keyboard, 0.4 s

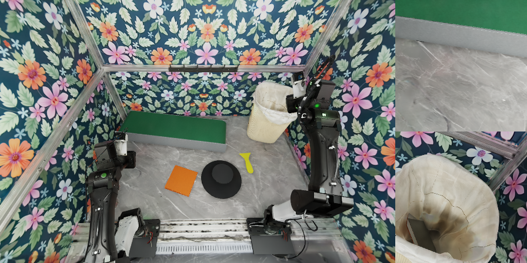R 419 444 563, 20 38 90, 92 -39 -4, 40. L -299 645 396, -2 64 77, 100 0 3, 39. Camera 898, 1 77 64, 100 -1 0

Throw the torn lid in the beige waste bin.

esc
